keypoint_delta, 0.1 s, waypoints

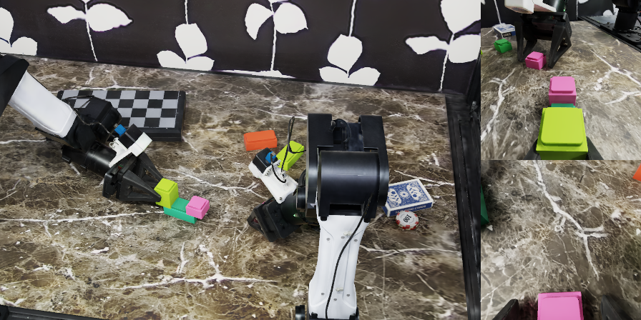R 45 923 878, -53 65 54, 72 1 70, 67. L -153 896 909, 88 25 -40, -41 -1 -91, 31. Camera 937, 0 67 74, 100 0 0

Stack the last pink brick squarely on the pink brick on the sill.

R499499500549500549453498455 L500501501513498527489498471
